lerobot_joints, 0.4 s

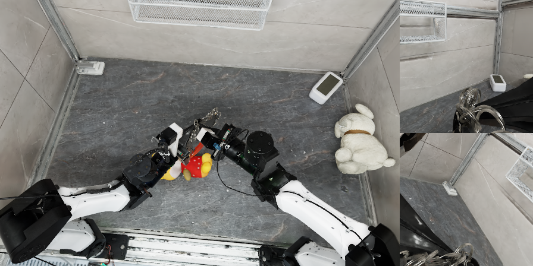R joints 40 75 42 27 -14 -35, 304 -2 275, 59 80 -10, 70 -45 55, 2. L joints -46 82 27 65 -9 4, 305 29 256, 79 -59 15, -59 -80 -3, 2. Camera -47 -12 924, 46 2 -89, 8 -100 1
{"right_j1.pos": 39.9, "right_j2.pos": 75.0, "right_j3.pos": 42.0, "right_j4.pos": 27.2, "right_j5.pos": -14.5, "right_j6.pos": -35.1, "right_grip.pos": 2, "left_j1.pos": -45.9, "left_j2.pos": 82.0, "left_j3.pos": 26.5, "left_j4.pos": 65.0, "left_j5.pos": -9.2, "left_j6.pos": 4.3, "left_grip.pos": 2}

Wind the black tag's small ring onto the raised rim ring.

{"right_j1.pos": 38.2, "right_j2.pos": 74.7, "right_j3.pos": 45.4, "right_j4.pos": 20.0, "right_j5.pos": -17.7, "right_j6.pos": -20.4, "right_grip.pos": 0, "left_j1.pos": -45.7, "left_j2.pos": 82.1, "left_j3.pos": 26.6, "left_j4.pos": 65.0, "left_j5.pos": -7.6, "left_j6.pos": 4.1, "left_grip.pos": 0}
